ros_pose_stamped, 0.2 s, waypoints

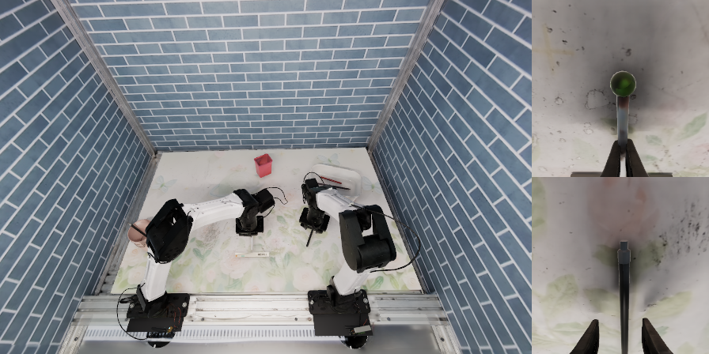R 260 -251 25, -2 0 -100, -42 -91 0, 37. L 247 -8 24, 1 -1 -100, 2 -100 1, 7. Camera -138 -86 882, 62 1 -79, -2 -100 -3
right_pose: {position: {x: 0.2597, y: -0.2510, z: 0.0252}, orientation: {x: -0.976, y: 0.217, z: 0.008, w: 0.001}}
right_gripper: {position: 0.0366}
left_pose: {position: {x: 0.2469, y: -0.0084, z: 0.0239}, orientation: {x: 1.000, y: 0.008, z: 0.003, w: 0.004}}
left_gripper: {position: 0.0074}

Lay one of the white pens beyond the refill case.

right_pose: {position: {x: 0.2584, y: -0.2549, z: 0.0183}, orientation: {x: -0.975, y: 0.221, z: 0.006, w: -0.003}}
right_gripper: {position: 0.0373}
left_pose: {position: {x: 0.2437, y: -0.0094, z: 0.0179}, orientation: {x: 1.000, y: -0.001, z: -0.004, w: -0.004}}
left_gripper: {position: 0.0018}
